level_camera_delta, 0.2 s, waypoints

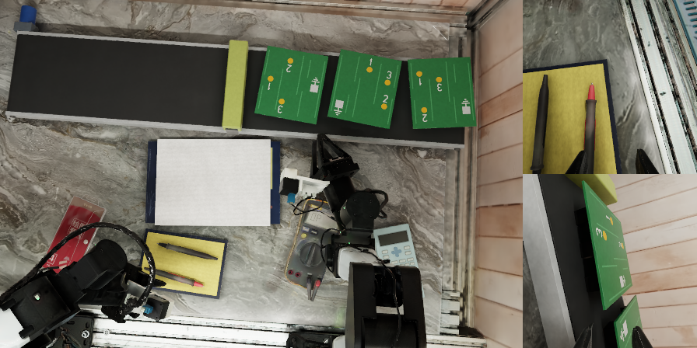R 108 893 164, -32 20 93, 24 -93 28, 29. L -214 885 -133, 60 78 -18, -28 -1 -96, 34. Camera 981, -1 99 11, 100 1 0

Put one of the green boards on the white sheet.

R497504506503498491499 L500500500500500500499
